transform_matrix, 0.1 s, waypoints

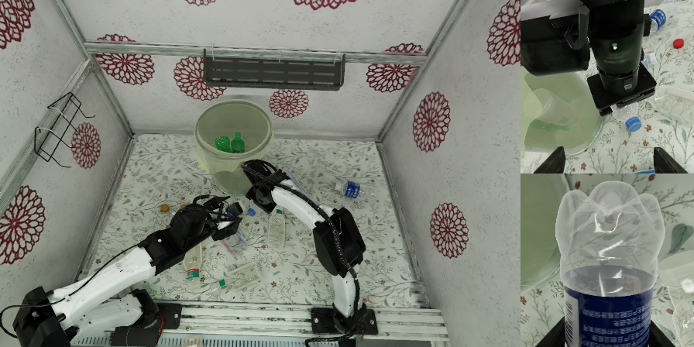R 376 -35 80, 31 12 -94, -52 -81 -27, 56. L 267 50 222, 69 -58 -42, -72 -52 -46, 69. Camera -92 -26 956, 56 0 -83, 2 -100 2
right matrix: 0.799 -0.517 0.306 0.376 -0.572 -0.811 0.122 -0.035 0.186 -0.272 -0.944 0.080; gripper: 0.056
left matrix: -0.050 -0.717 0.695 0.267 -0.622 -0.522 -0.584 0.050 0.781 -0.462 -0.420 0.222; gripper: 0.069

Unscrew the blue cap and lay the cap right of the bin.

right matrix: 0.742 -0.622 0.250 0.366 -0.670 -0.689 0.275 -0.045 0.002 -0.372 -0.928 0.155; gripper: 0.036
left matrix: -0.068 -0.701 0.710 0.291 -0.601 -0.539 -0.590 0.031 0.796 -0.467 -0.385 0.220; gripper: 0.070
